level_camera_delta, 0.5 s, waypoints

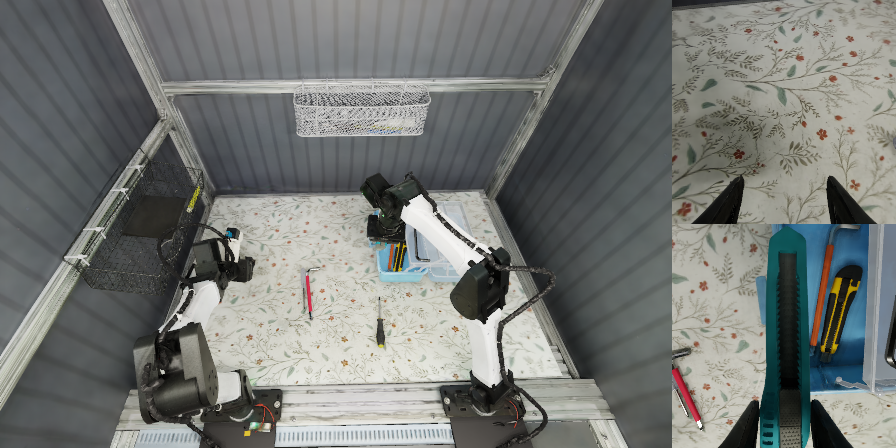R 124 708 517, -3 97 24, 99 6 -11, 33. L -300 774 484, 11 69 72, 99 -2 -13, 56. Camera 884, -1 77 63, 100 2 0

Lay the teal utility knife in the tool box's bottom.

R529532559495499505467 L500500500500500500501
